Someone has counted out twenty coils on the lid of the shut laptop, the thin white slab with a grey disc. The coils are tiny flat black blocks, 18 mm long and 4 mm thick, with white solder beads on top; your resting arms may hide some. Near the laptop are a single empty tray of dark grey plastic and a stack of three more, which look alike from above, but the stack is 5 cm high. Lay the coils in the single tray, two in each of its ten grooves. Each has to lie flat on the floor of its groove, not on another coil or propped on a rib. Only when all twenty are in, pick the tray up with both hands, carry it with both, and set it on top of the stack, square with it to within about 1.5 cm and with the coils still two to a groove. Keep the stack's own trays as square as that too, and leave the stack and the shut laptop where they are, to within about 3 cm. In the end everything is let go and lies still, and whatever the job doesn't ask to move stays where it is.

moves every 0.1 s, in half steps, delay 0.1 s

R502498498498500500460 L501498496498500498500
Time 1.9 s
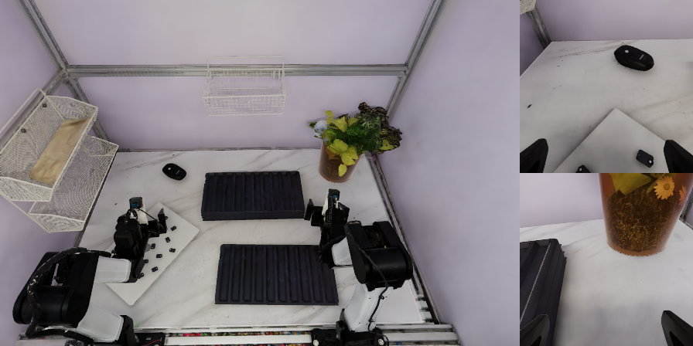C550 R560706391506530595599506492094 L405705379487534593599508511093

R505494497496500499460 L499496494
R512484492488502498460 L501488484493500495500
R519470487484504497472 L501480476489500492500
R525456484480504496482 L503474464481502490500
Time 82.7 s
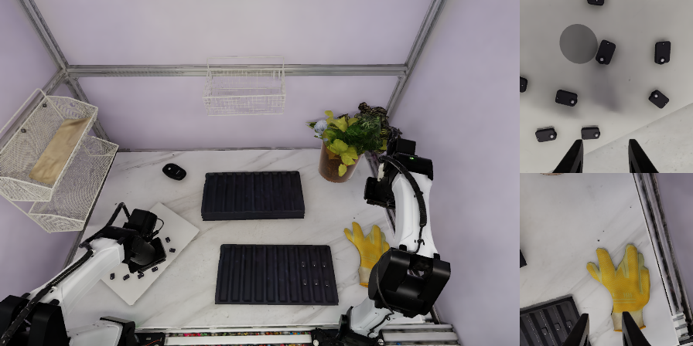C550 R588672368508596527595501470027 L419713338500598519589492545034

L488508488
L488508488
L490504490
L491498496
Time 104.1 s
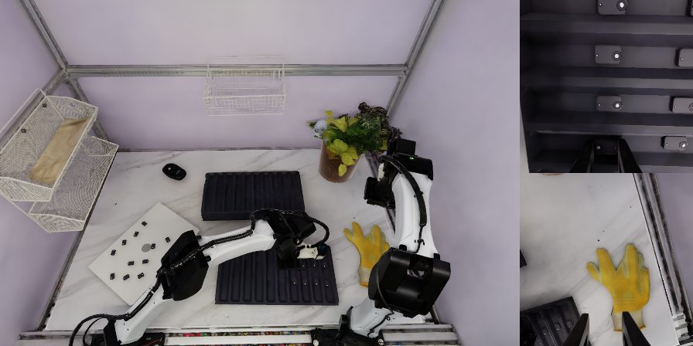C550 R588672368508596527595501470027 L527720339526597500499500400017

hold
hold
L500498500500502498514
L500498500500502498511
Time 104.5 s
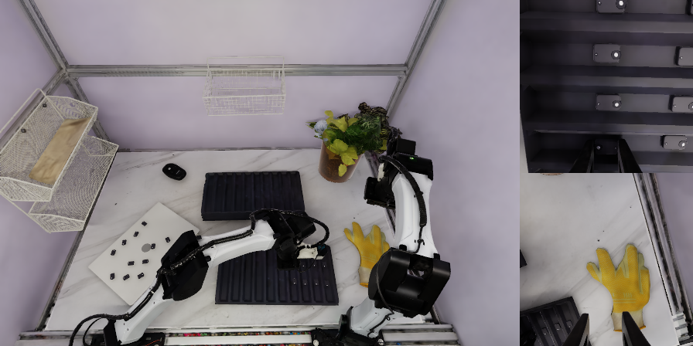C550 R588672368508596527595501470027 L527720339526597500499500400018

L504472501503502493509
L507446503506500489500
L509420504509500483500
L511396506510500478500
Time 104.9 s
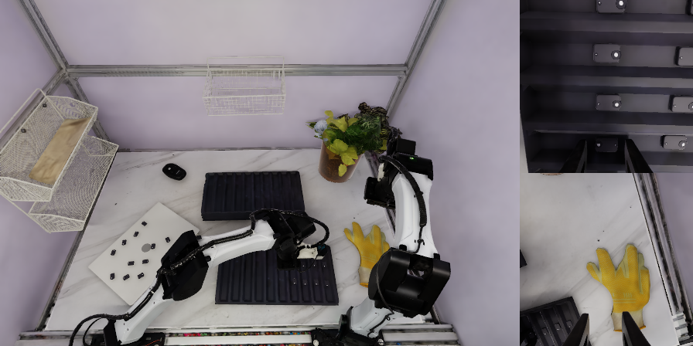C550 R588672368508596527595501470027 L527720339526597500499500400028

L505386505513498476506
L495394505510494478506
L465414502507480483500
L443432501505466485500
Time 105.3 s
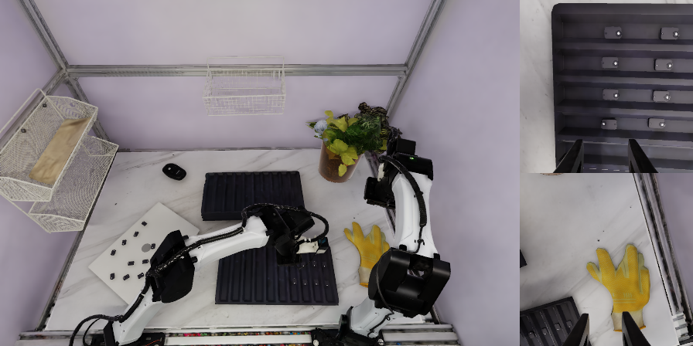C550 R588672368508596527595501470027 L527708339533594504500504400033

L410444501503448486500
L397440507503434484500
L379444516501420482500
L370452520499412482500
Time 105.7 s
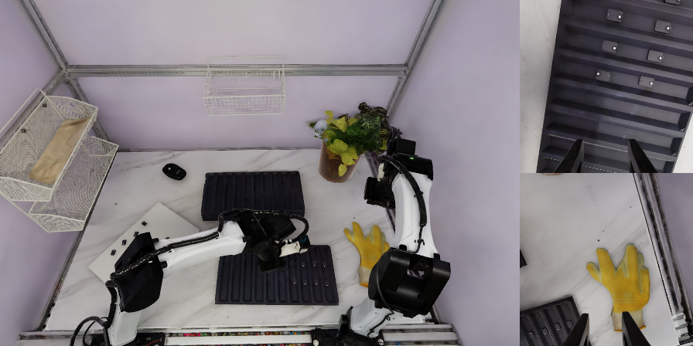C550 R588672368508596527595501470027 L512704335531594510522503402033

L351468515494404487500
L337480510489398492500
L328490506486394497500
L319498500481392503500
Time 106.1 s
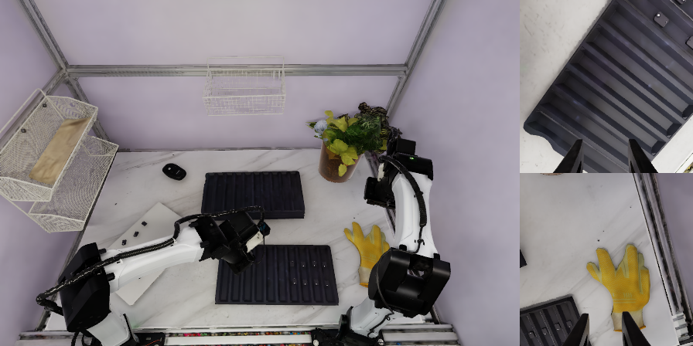C550 R588672368508596527595501470027 L487701335527595519563497423033

L312508493478394506500
L307516486476394510500
L306522482478394506500
L307526478481396503500
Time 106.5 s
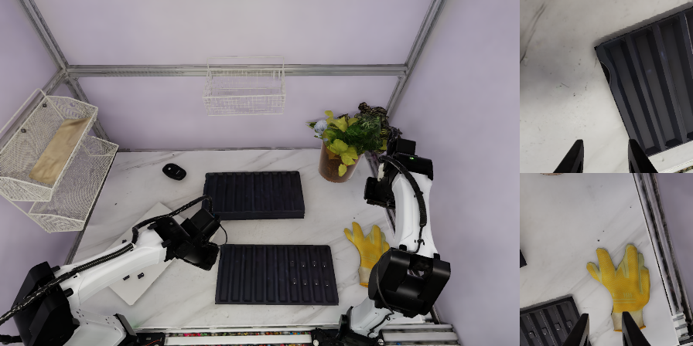C550 R588672368508596527595501470027 L459702335514597519594493467033

L313534477486402501500
L327536478488408500500
L351538480490420498500
L367538481491430496500
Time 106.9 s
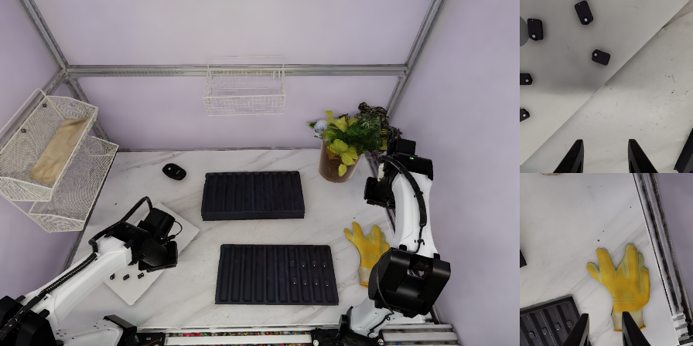C550 R588672368508596527595501470027 L428707334503599516597493522033

L395534484494444497500
L417528488496456497500
L446520494500474498500
L466518498502484498500
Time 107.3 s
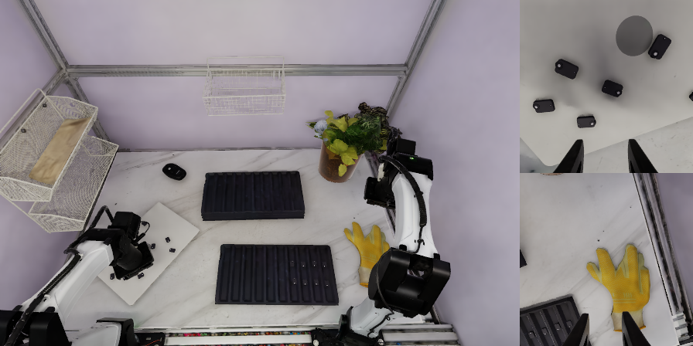C550 R588672368508596527595501470027 L411712332499599512584495554033

L482516497502494498500
L493512495
L497508493
L497508493
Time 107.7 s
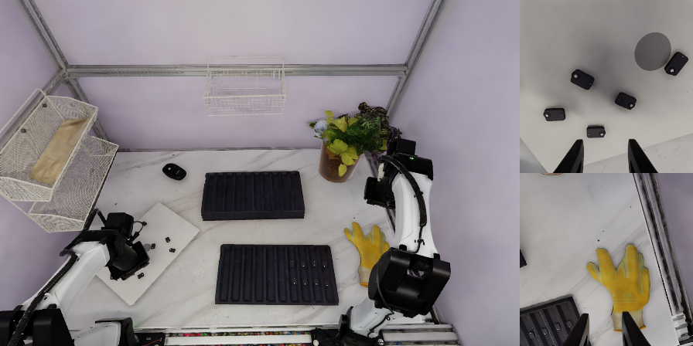C550 R588672368508596527595501470027 L408713332499599512581493558033

L496508491
L496508491
L497504493
hold
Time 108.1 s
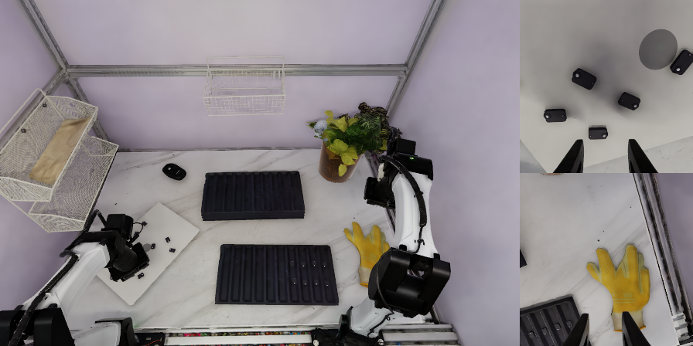C550 R588672368508596527595501470027 L408714331499599512581494558033

hold
hold
hold
hold
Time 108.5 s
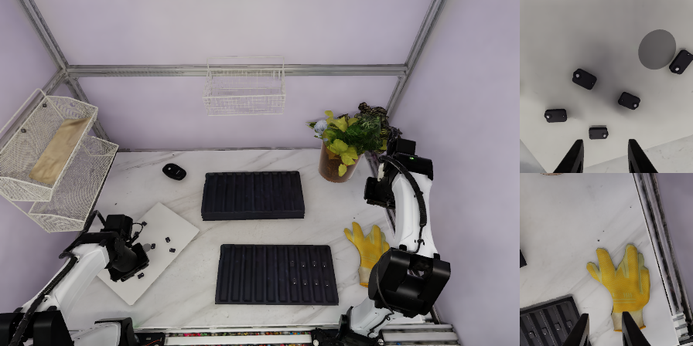C550 R588672368508596527595501470027 L408714331499599513582493557033

hold
L499512494492500500500
L500526490484500501500
L499536484476500499500
L499540482474500499500
L501526486482500499500
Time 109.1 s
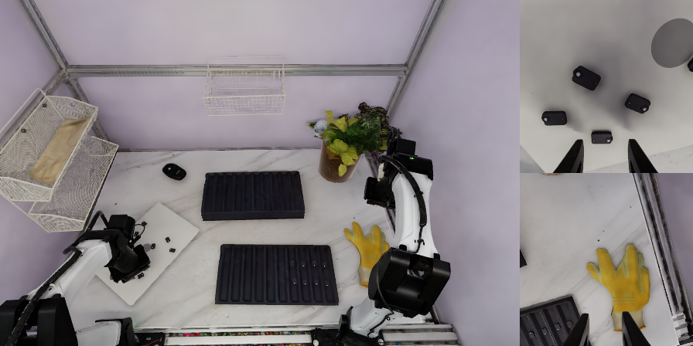C550 R588672368508596527595501470027 L408718330500600505582497558033

L500516492488500500500
L501504496496500499500
L500500500
hold
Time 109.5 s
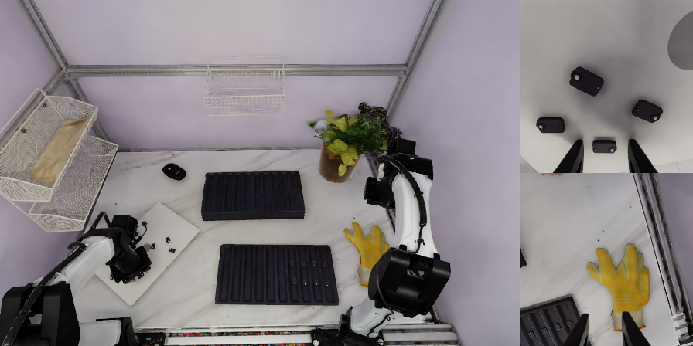C550 R588672368508596527595501470027 L408720329500600501582500558033

hold
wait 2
L500498500500500500476
L500498500500500500476
L500482508510500502487
